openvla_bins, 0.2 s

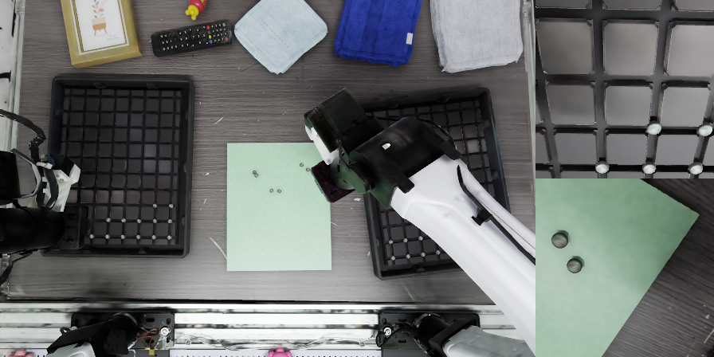R 127 -6 546, -2 7 100, 87 -49 5, 19. L -337 85 526, 0 12 99, 100 -1 0, 7. Camera 609, 1 -7 -100

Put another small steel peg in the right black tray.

112 121 134 128 128 118 55 125 130 137 128 128 124 0
